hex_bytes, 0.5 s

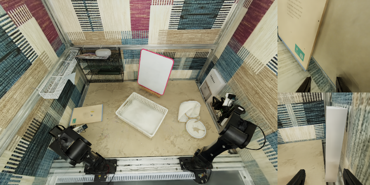R 590 713 514, 6 12 99, 99 8 -7, 61. L -490 855 328, -25 75 61, 41 65 -64, 39. Camera 880, -1 78 63, 100 1 0

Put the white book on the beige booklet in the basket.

7DE8268CD7A588B7B555279A80283185082A8A0960
